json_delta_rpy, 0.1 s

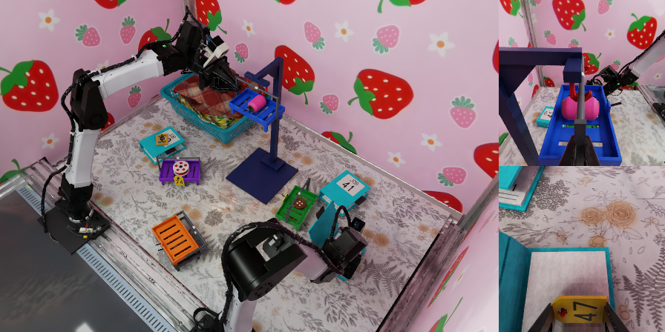R 398 -384 31, 70 3 -72, 5 -100 1, 42. L 445 55 362, 3 -99 -11, -100 -3 1, 8. Camera -173 -534 1025, 49 43 -76, 65 -76 -1

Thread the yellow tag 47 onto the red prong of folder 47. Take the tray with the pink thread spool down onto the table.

{"right": {"position": {"x": 1.7, "y": -0.1, "z": -1.4}, "grip": 0.40}, "left": {"grip": 0.02}}
